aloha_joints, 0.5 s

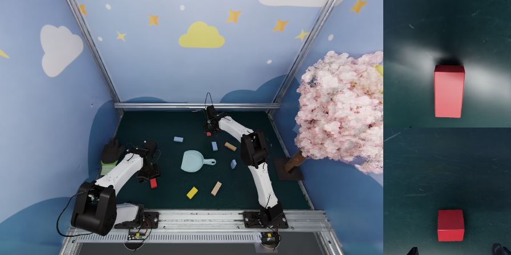R joints 27 134 116 -44 11 19, 518 -79 64, 47 3 -88, 8 -100 1, 55. L joints -13 74 45 -60 0 -32, 183 258 68, 0 0 -100, 32 -95 0, 57. Camera -135 56 869, 64 -1 -77, 0 -100 1
[-0.234, 1.284, 0.778, -1.055, 0.007, -0.562, 0.59, 0.473, 2.339, 2.021, -0.760, 0.189, 0.337, 0.57]

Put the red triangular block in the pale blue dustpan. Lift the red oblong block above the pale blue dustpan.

[-0.236, 1.362, 0.649, -0.849, 0.015, -0.564, 0.58, 0.465, 2.408, 1.993, -0.665, 0.174, 0.324, 0.57]
